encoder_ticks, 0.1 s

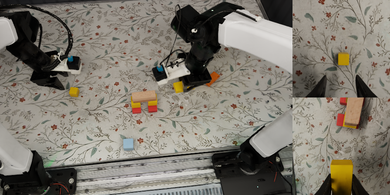R joints 30 90 70 -67 -9 -68, 227 -141 118, -6 16 -99, 99 15 -3, 29. L joints -1 102 73 -64 20 100, 304 244 77, -7 -33 -94, -98 18 1, 49. Camera -114 11 708, 46 -5 -88, -10 -100 0
2388,3068,2841,1282,1950,1274,29,2039,3209,2875,1325,2271,3183,49

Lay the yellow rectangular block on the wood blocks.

2455,3105,2911,1274,1958,1373,22,2039,3209,2875,1325,2271,3183,49
